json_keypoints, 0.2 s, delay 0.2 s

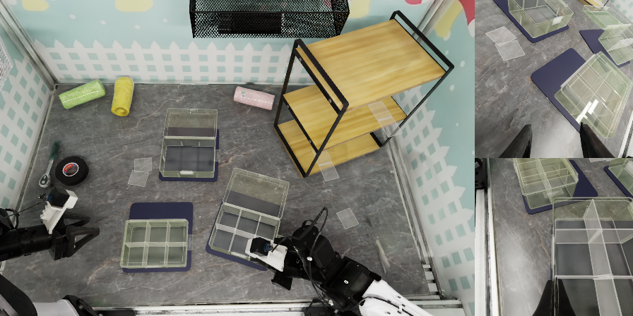R 138 -84 81, 23 74 -63, 95 -30 -1, 1. L 214 319 104, 40 -71 -58, -67 -65 34, 50. Camera -5 -3 863, 47 -5 -88, -2 -100 4
{"right": {"points": [111.0, -173.1, 157.5, 127.8, -81.3, 81.4, 148.3, -87.7, 81.2]}, "left": {"points": [166.5, 404.8, 173.3, 190.6, 296.6, 115.7, 237.6, 342.2, 91.8]}}

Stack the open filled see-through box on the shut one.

{"right": {"points": [115.9, -148.4, 235.7, 131.3, -54.9, 161.4, 150.6, -60.3, 161.4]}, "left": {"points": [166.6, 404.9, 173.3, 190.5, 296.5, 115.8, 237.6, 342.2, 91.7]}}
